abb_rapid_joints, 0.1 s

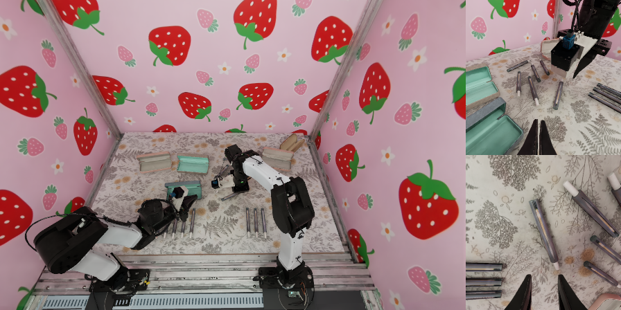R joints 28 107 84 -59 1 -72, 337 -130 87, 13 6 -99, 98 15 14, 28. L joints -40 87 15 63 7 1, 272 52 122, 67 -72 -17, -73 -69 1, 3. Camera -148 -78 893, 65 -3 -76, -2 -100 3
T_ROB_R: MoveAbsJ [28.4,107.4,84.3,-59.0,0.5,-72.1], vmax, fine, tool0;
T_ROB_R: g_MoveTo 28.3;
T_ROB_L: MoveAbsJ [-40.1,86.9,14.7,62.6,7.1,1.2], vmax, fine, tool0;
T_ROB_L: g_MoveTo 3.2;

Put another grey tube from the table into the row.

T_ROB_R: MoveAbsJ [27.9,110.1,88.3,-59.8,0.5,-81.0], vmax, fine, tool0;
T_ROB_R: g_MoveTo 28.2;
T_ROB_L: MoveAbsJ [-39.1,86.2,13.8,62.4,8.1,1.5], vmax, fine, tool0;
T_ROB_L: g_MoveTo 3.3;
